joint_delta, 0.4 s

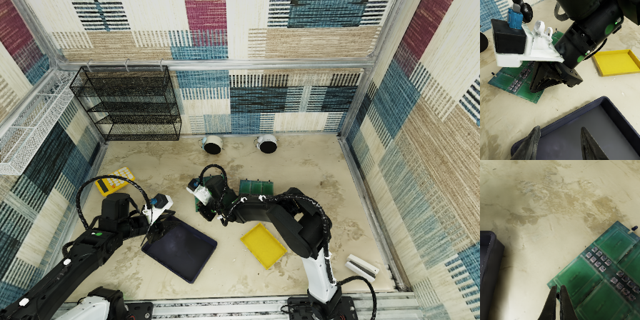R joints 46 115 66 8 -9 -9, 348 81 52, 41 65 -65, 85 -53 0, 4. L joints -12 56 29 -14 40 30, 246 146 142, 43 -74 -51, -86 -51 1, 40. Camera -127 -61 884, 63 -1 -77, -3 -100 -1

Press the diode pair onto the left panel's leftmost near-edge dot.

R498510499501493498496 L500499502497499500499
